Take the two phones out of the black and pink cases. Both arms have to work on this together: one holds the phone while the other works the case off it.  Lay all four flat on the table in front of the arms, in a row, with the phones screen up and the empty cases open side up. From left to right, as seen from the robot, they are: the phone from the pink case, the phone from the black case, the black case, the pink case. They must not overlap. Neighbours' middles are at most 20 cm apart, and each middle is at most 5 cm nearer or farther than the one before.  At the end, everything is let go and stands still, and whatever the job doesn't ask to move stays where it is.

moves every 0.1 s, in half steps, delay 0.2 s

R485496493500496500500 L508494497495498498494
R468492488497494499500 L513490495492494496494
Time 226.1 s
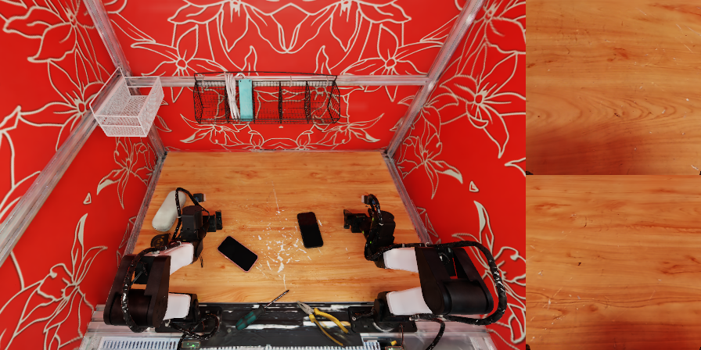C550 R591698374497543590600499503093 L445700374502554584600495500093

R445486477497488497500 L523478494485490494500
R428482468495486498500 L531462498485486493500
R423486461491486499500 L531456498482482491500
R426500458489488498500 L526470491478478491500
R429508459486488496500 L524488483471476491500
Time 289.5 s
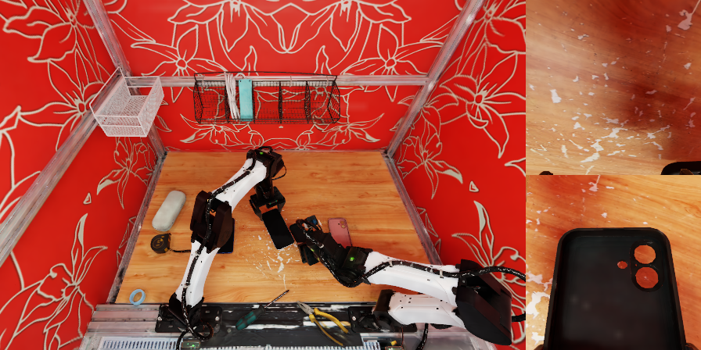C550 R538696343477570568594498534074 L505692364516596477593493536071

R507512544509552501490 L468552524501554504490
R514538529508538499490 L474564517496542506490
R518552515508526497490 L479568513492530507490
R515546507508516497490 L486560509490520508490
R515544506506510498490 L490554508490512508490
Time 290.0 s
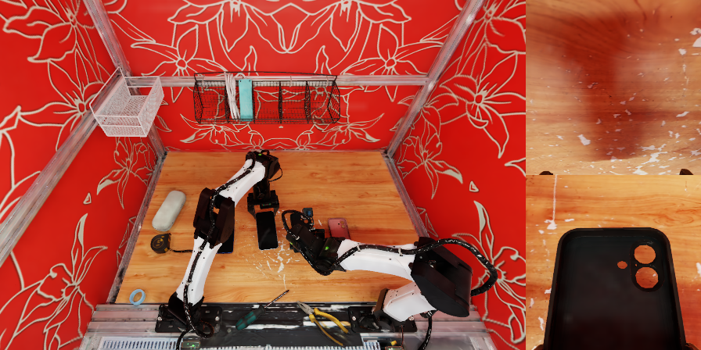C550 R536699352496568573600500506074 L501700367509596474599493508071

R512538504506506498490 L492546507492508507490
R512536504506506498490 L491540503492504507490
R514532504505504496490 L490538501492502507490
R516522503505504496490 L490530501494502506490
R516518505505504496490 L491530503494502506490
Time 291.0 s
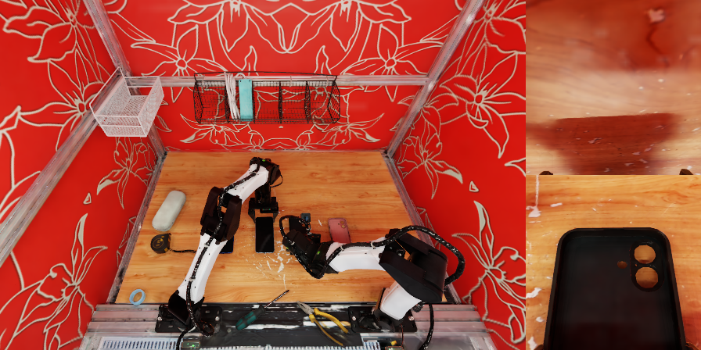C550 R534709354497566575600503502074 L500711368505595468600496501071

R524516502504504492490 L490522501494500506490
R526516502503504490490 L489520499494500506490
R523512500501502491490 L489516498494500506490
R523512500501502491490 L489516498494500506490
R525512498501502489490 L489516498494500506490
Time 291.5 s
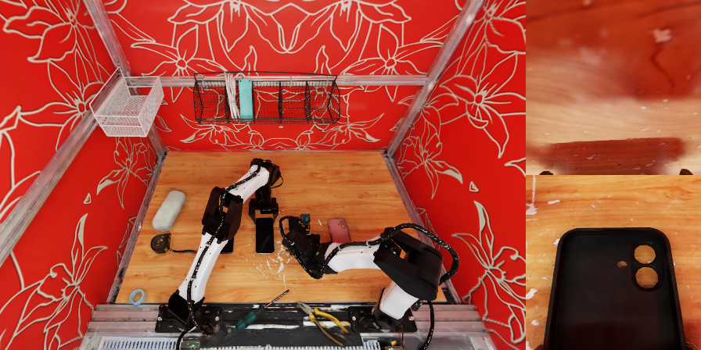C550 R534711354497566575600504501074 L500713369504594468600496501071

R522512497501502489490 L489516498494500506490
R520510497501502491490 L488514496494500506490
R515506499502502493490 L490508495494502506490
R511502501 L491508493494502506490
R505502502 L491508493495502504490
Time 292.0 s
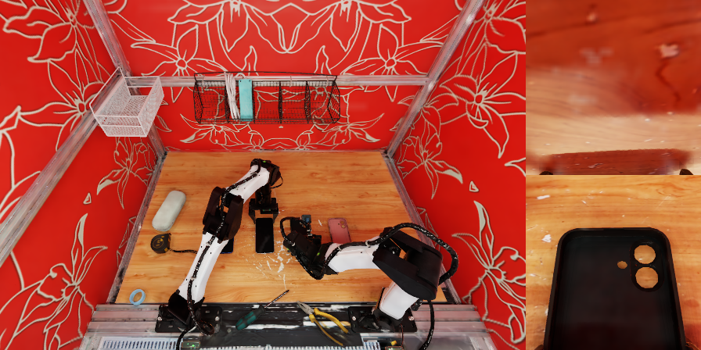C550 R536712354499566575600501501074 L500714369503594467600497501071

R503500501 L494508494
L494508494
L494508494
L496508495
L496506495
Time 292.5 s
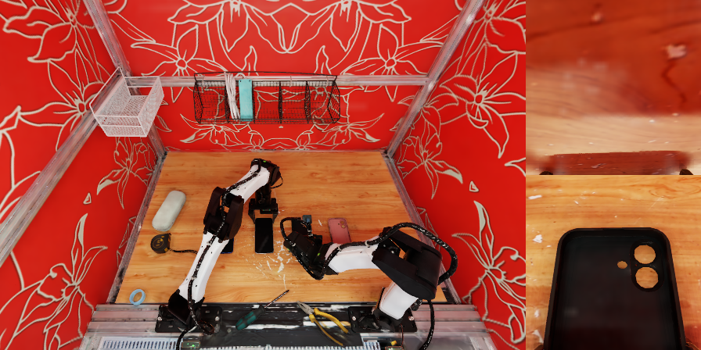C550 R537712354500565576600499500074 L500714369502594466600498501071

L499506496
L499506496
R500500500500500500519 L499506496498500501523
R500500500500500500519 L499506498498498501523
R499500498500500500518 L500506500500498500516
L502504506
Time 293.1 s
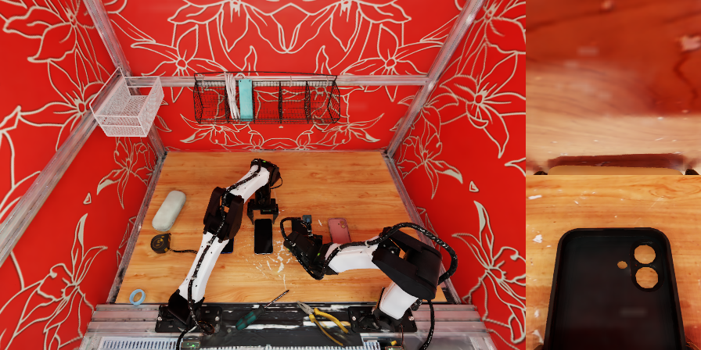C550 R537712354500565576600499500083 L499714368501593464600499500084

R499494498 L505498509
R499490498 L505492509506500498500
R501462497 L505468509513500495500
R503436497 L503444509519500493500
R511400490 L498418507526500495500
R516376486499500504500 L498392511535500498500
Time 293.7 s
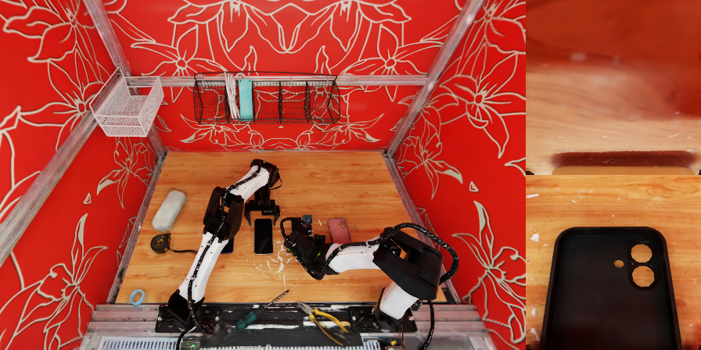C550 R538711354501566575600498500092 L498714366500593462600500501092

R523394481 L496378512550500498500
R528424478 L491378510560498496500
R523468481493500492500 L495400510556498496500
R516488486493500492500 L509424520549500494500
R504488494 L517446530540500493500
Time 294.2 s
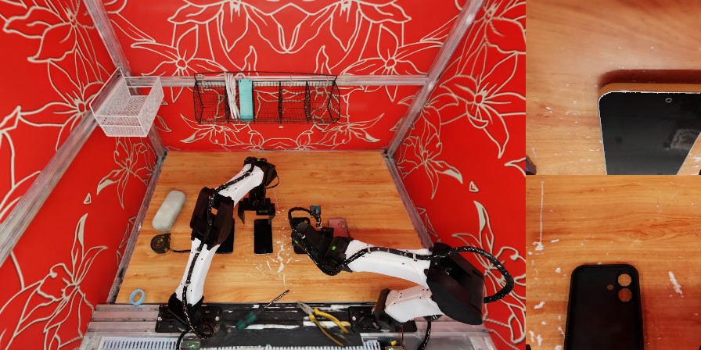C550 R541693352499564576600501500092 L492702362497597475600503501092

R496484499 L515462526530498494500
R492480503 L517460524525498493500
R491480503503500508500 L520454523525500492500
R491482503503500508500 L520452521522500490500
R494486502 L521452518522500490500
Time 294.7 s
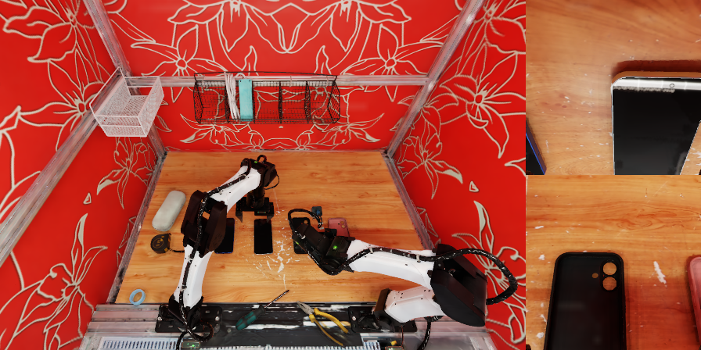C550 R543693350502567574600496500092 L491699363495599485600505501092

R496490501 L521452518520500491500
R497496499 L519456517518500492500
L513468513513500494500
L506482513509500495500
L503494509
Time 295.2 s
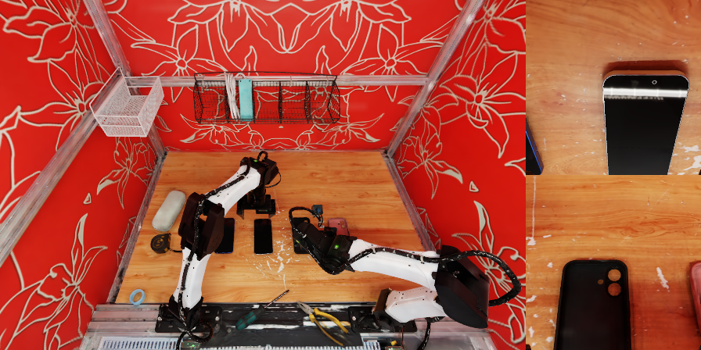C550 R542691351501566575600499500092 L493694364499600492600502501092

L502500506
hold
hold
hold
hold
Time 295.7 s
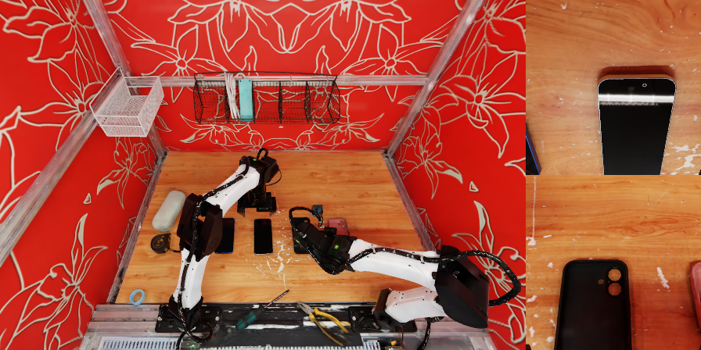C550 R542691351501566575600499500092 L494693366500600495600500501092

hold
hold
hold
hold
hold
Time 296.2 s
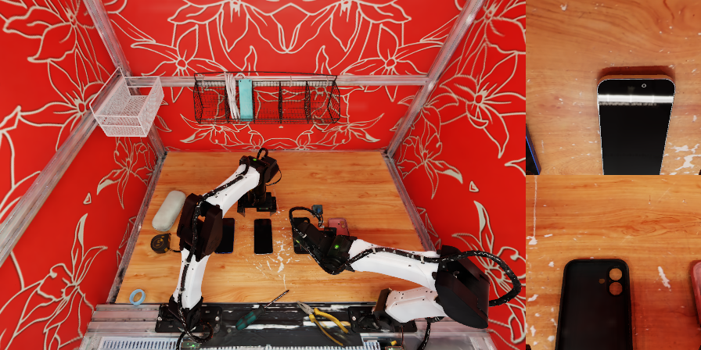C550 R542691350500566575600500500092 L494693366500600495600500501092

hold
hold
hold
hold
hold
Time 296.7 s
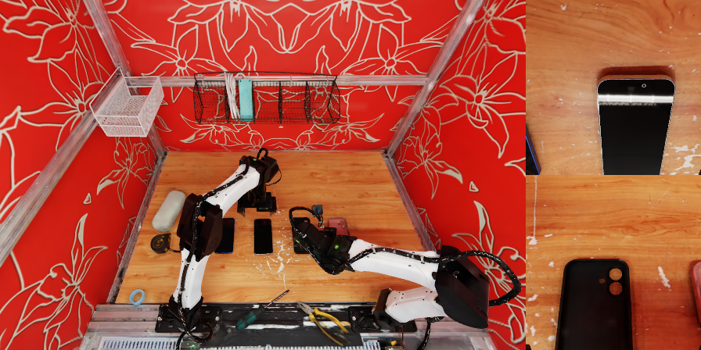C550 R542691350500566575600500500092 L494693366500600495600500501092

done
